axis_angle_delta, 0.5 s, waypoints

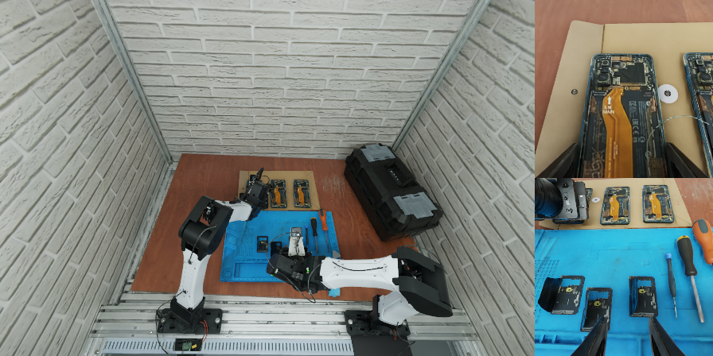R 215 -32 96, 79 2 -62, 3 -100 0, 39. L 483 120 27, 74 4 -68, 3 -100 -2, 77. Camera -123 71 894, 64 -1 -77, 1 -100 2

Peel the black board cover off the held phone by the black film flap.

right position: 0.8 -2.1 1.4; rotation: -0.23 -0.91 -0.36 2.9; gripper: 4.0
left position: 0.5 0.1 0.8; rotation: -0.22 -0.91 0.35 1.6; gripper: 3.6
